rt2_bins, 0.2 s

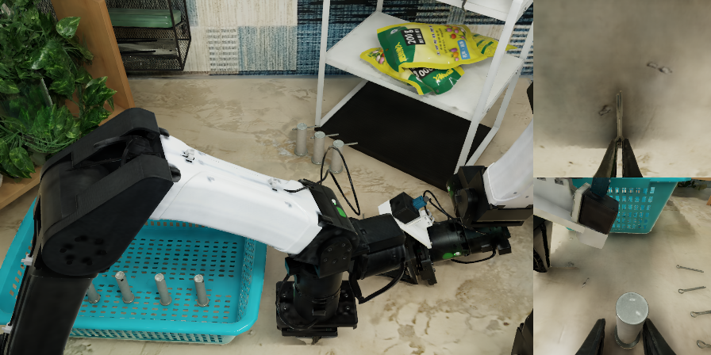R 245 -140 25, -2 93 -35, 100 2 0, 36. L 121 -47 13, 0 0 -100, 2 -100 0, 7. Camera -244 0 713, 69 2 -72, 2 -100 -2

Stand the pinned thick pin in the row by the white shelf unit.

0 128 130 127 128 128 131 157 128 129 138 128 128 128 255
